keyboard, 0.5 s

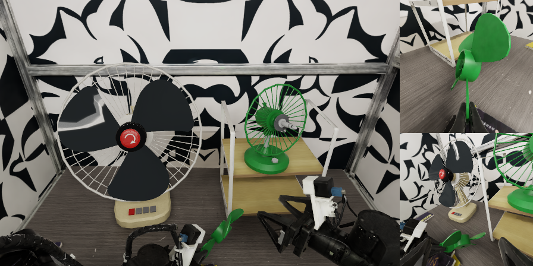R 160 429 394, -71 1 71, 69 20 69, 87. L 5 575 386, 64 29 71, 74 4 -67, 2. Camera 671, 0 52 85, 100 0 0

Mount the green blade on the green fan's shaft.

R> a22 f5 s1 i1 q4 j1 L> a1 r26 s7 k2 e1 l9 x2
